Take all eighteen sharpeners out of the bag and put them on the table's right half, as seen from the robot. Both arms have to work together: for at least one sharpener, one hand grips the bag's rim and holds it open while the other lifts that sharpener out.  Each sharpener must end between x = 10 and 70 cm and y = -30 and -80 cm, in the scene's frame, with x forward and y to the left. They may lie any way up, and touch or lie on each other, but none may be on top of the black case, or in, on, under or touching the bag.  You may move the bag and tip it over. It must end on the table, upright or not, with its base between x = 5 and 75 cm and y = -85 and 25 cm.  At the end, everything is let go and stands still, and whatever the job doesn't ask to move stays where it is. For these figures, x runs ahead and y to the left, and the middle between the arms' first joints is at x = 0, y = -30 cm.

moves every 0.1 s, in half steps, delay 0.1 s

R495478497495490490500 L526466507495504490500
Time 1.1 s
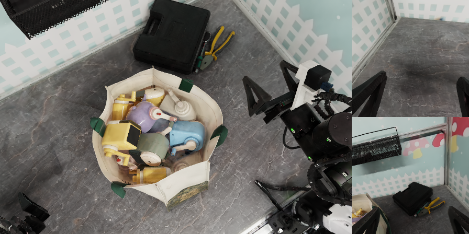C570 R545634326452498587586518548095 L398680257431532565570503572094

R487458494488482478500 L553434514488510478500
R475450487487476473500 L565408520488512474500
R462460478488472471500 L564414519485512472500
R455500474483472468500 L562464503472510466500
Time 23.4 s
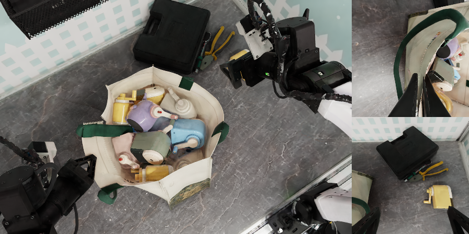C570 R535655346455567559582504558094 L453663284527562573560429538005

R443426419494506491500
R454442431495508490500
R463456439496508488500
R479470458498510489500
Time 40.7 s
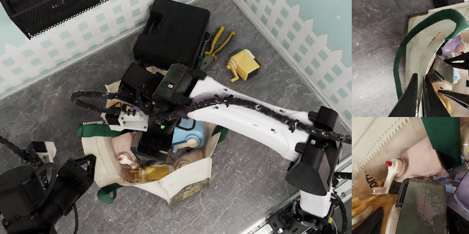C570 R482672293470592475512530595084 L453663284527562574560430538005

R486512503502506504500
R493508500
R494510501
R494510501502504501494
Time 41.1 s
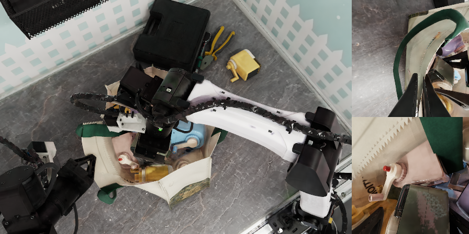C570 R482673293469592476513530595084 L452663284527562574560430538005

R494508501502504501494
R496508500502502501488
R497508498500502500488
R498506496500502500488
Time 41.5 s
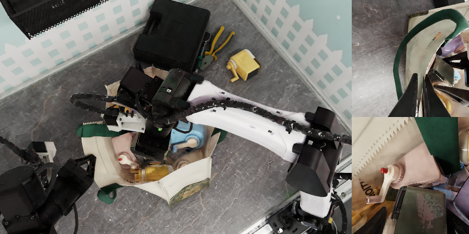C570 R481673293468592477514529595075 L452663284527562574560430538005

R498506496500502500494
R498504496498502499494
R498492496498500499494
R498476496498500499504
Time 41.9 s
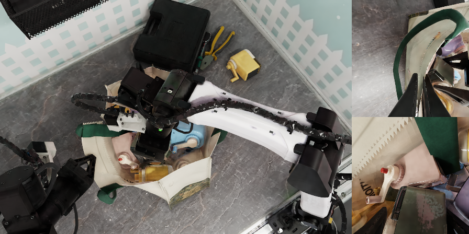C570 R481673293467592477514528595074 L452663284527562574560430538005

R498450496
R497422498
R500400500
R505390503
R512422503
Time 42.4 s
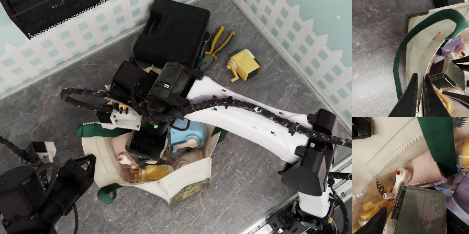C570 R479662293466591478513528595074 L452663284527562574560430538005

R518458502
R522486499497502493500
R515490502
R507486507
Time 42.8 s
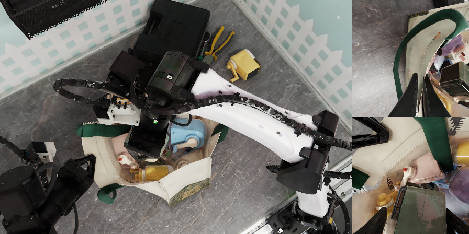C570 R480658292468592476514529595074 L452663284527562574560430538005

R504484509
R499484509
R497488508
R500496504
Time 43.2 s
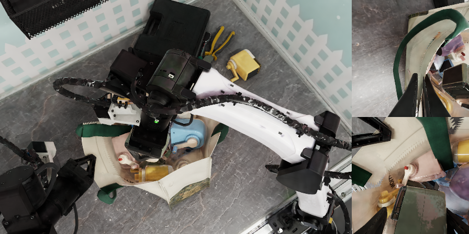C570 R481656292468592477514529595074 L452663284527562574560430538005

hold
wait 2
R539474517512500500500
R578450533524500503500
R599436539530498505500
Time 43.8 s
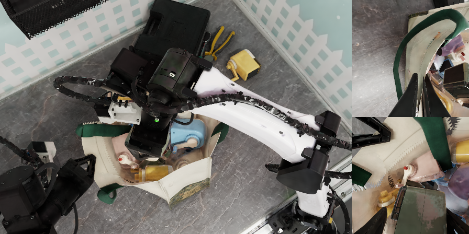C570 R483656294469592478515528595074 L452663284527562574560430538005

R601422538533496507500
R590426533533494507500
R567458521525494502500
R570474520524494496500
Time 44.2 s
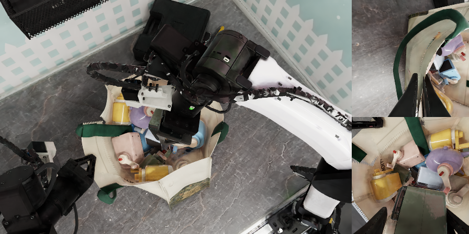C570 R496645299464593490515516598074 L452663284527562574560430538005

R573474523525494494500
R584464527528494497500
R572464522524494499500
R577466520525494497500
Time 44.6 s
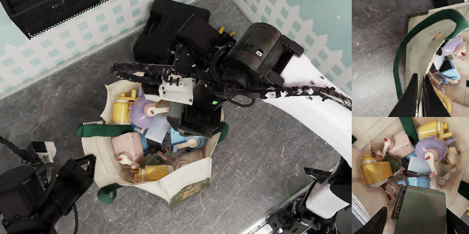C570 R505641303465594498514507599074 L452663284527562574560430538005

R580474522525492494500
R592478527526492493500
R574480521523494493500
R576488518523492491500
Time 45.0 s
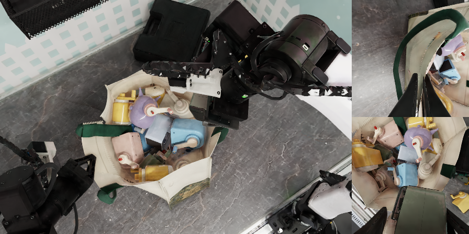C570 R519636308465593508513496599074 L452663284527562574560430538005

R581500518522490488500
R592508523521490485500
R576504522519492486500
R572512517515488484500
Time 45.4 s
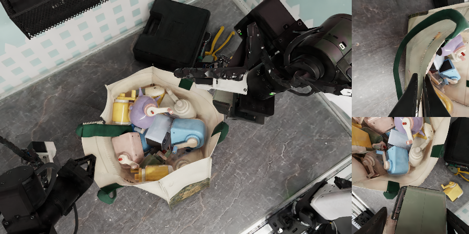C570 R529636311469594514511489599074 L452663284527562574560430538005

R573526515513486480500
R585540516509486475500
R570530513511490479500
R565530513509488478500
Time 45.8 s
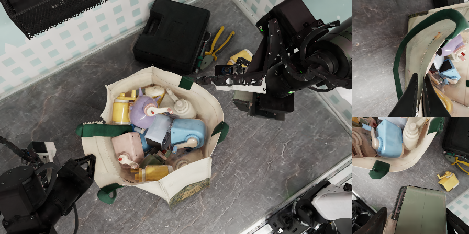C570 R541641314478596515507486599074 L452663284527562574560430538005

R568538512506486475500
R578546516504488472500
R564538515506490475500
R561538512504488474500
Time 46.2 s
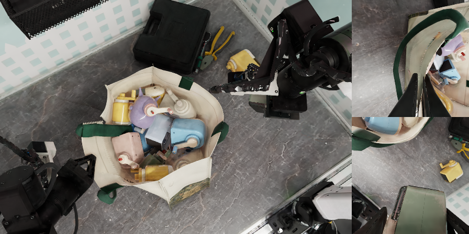C570 R551648315489599512502488599074 L452663284527562574560430538005

R565542513503486473500
R579552514500488469500
R565542510503490473500
R562542511501488472500
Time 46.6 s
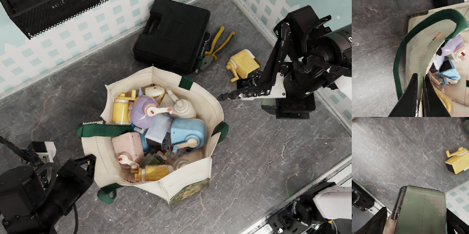C570 R560656317499600510497490600074 L452663284527562574560430538005

R565546513501488472500
R577558513497488467500
R565546510497490472500
R557550510498488470500
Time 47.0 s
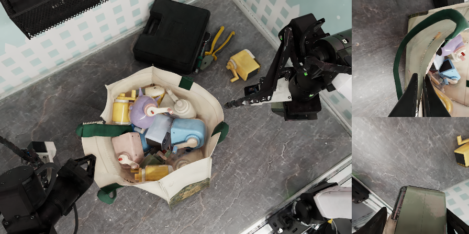C570 R567662318508599508494493600074 L452663284527562574560430538005

R556560512494488468500
R565578510490490463500
R556562509493492467500
R549562509494490465500
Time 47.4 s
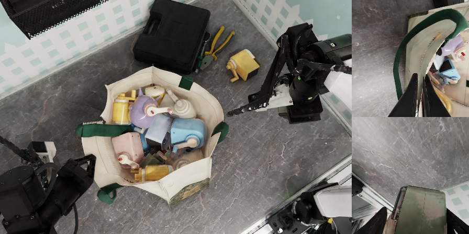C570 R574672320519598504490498599074 L452663284527562574560430538005

R544566509495490464500
R544580504491490461500
R539564501493492467500
R531554503497492472500
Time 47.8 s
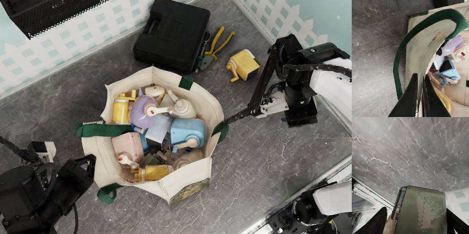C570 R580684320533594498488506599074 L452663284527562574560430538005

R521544504499492476500
R518546497498492477500
R518544495496492481500
R518534495497494482500
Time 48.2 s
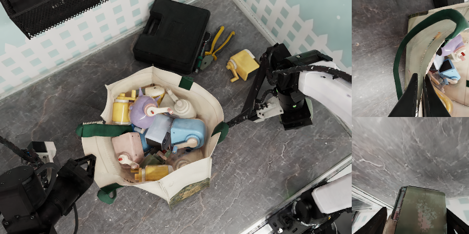C570 R581691322538592499487507599074 L452663284527562574560430538005

R518526495497494482500
R515522491496496483500
R515520488497496486500
R516520486497496486500
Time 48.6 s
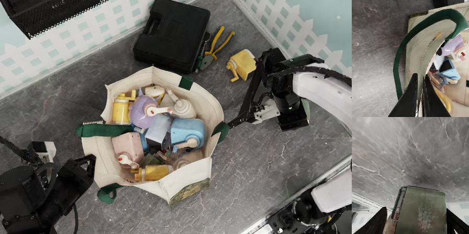C570 R581695323540592499486507599074 L452663284527562574560430538005

R516520486497496486500
R516516486497496486500
R516514486495496485500
R517510485496496488500
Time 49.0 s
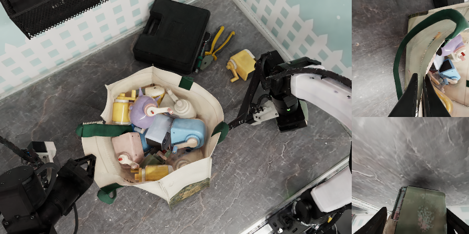C570 R581697323540592500486506599074 L452663284527562574560430538005

R515508484494496487521
R516506482494496487521
R516504482494496487513
R516504482494496487500
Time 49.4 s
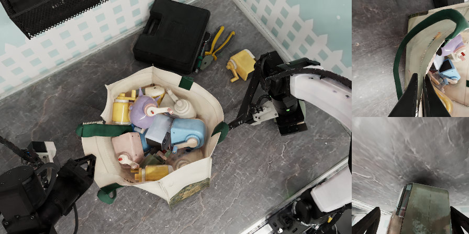C570 R581698323541591500486506599094 L452663285527562574560430538005

R515504481494496487500
R513504482495498490500
R509502486494500494500
R506502490
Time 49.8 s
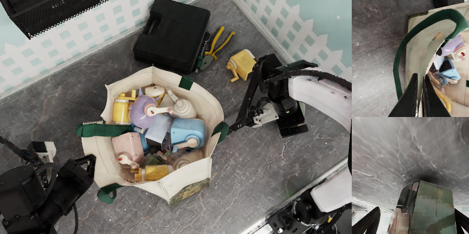C570 R582698322544590500484507599094 L452663285527562574560430538005

R504502490
R503500492
R503500492
R502500494
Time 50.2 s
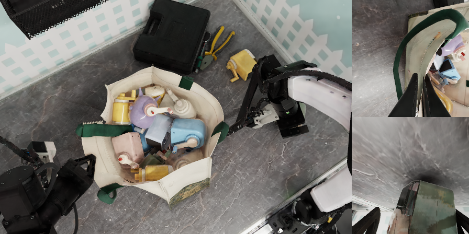C570 R583698321545589499485508598094 L452663285527562574560430538005

hold
hold
hold
hold
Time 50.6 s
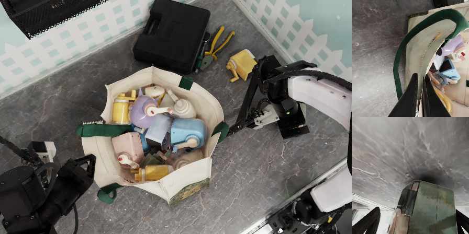C570 R583698321546589498485509598094 L452663285527562574560430538005

hold
R487456501502500501500
R476410504503500502500
R461370509514502511500
R451346514528504523500
R447344502530506531500
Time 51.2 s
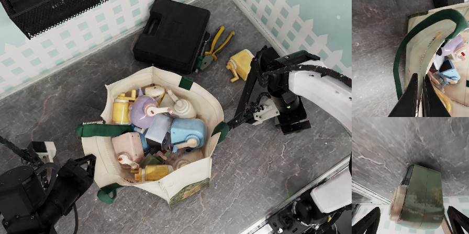C570 R579684323543590502485504599094 L452663285527562574560430538005

R442352494528506534500
R425366491526508538500
R413376488525508542500
R396386484525512547500
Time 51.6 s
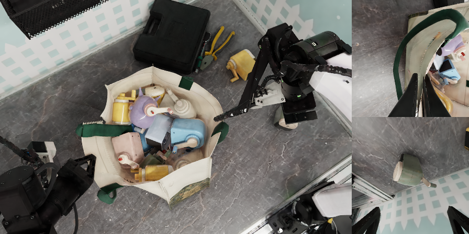C570 R569663323529594515488488599094 L452663285527562574560430538005

R384394481523514550500
R389412482519514548500
R397428483517514544500
R404440487515516540500
